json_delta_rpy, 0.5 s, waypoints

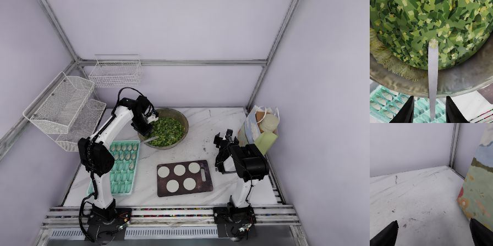R 412 -328 83, 92 -33 -19, -33 -94 2, 93. L 377 153 168, 8 -8 -99, -64 -77 1, 36. Camera -131 -60 876, 64 -1 -77, -1 -100 0

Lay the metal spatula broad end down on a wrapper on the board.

{"right": {"position": {"x": 0.0, "y": 0.0, "z": 0.1}}, "left": {"position": {"x": -5.4, "y": 3.5, "z": -2.1}, "rotation": {"roll": 1.7, "pitch": 1.6, "yaw": -0.5}, "grip": 0.38}}
